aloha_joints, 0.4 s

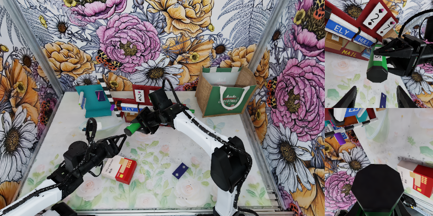R joints 35 106 92 -36 -32 78, 342 50 210, 15 76 -63, -44 -52 -73, 38. L joints -33 52 25 18 7 -44, 273 106 220, 76 -63 -17, -36 -62 70, 59. Camera -135 -58 885, 65 -1 -76, -1 -100 1
[-0.568, 0.911, 0.430, 0.305, 0.119, -0.765, 0.62, 0.604, 1.844, 1.613, -0.622, -0.567, 1.360, 0.40]

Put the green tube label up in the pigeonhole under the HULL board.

[-0.584, 1.104, 0.480, 0.474, 0.098, -0.721, 0.62, 0.604, 1.844, 1.613, -0.622, -0.569, 1.360, 0.28]
